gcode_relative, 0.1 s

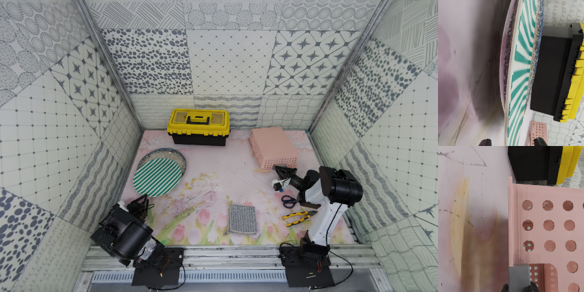R 395 -261 63, 76 63 -16, 19 2 98, 14. L 232 405 52, 93 -18 -33, 33 -4 94, 28. Camera -117 60 882, 63 -1 -77, -1 -100 1

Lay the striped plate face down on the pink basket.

T1 G91 G1 X-2.4 Y-0.2 Z-10.0 A0.0 B3.6 C-0.1 S28.6
T2 G91 G1 X3.1 Y3.4 Z1.6 A1.1 B-0.7 C0.6 S27.7
